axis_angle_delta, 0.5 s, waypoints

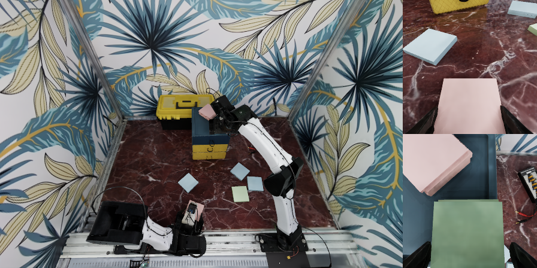R 437 -57 248, 54 1 -84, 5 -100 2, 94. L 120 83 13, 81 -28 -52, -34 -94 -2, 74. Camera -101 67 882, 62 -3 -78, -2 -100 2

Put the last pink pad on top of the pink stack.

right position: 0.2 0.2 0.4; rotation: 0.32 -0.90 -0.28 1.0; gripper: 9.4
left position: -0.2 0.2 -0.4; rotation: 0.54 0.66 -0.52 1.9; gripper: 6.3
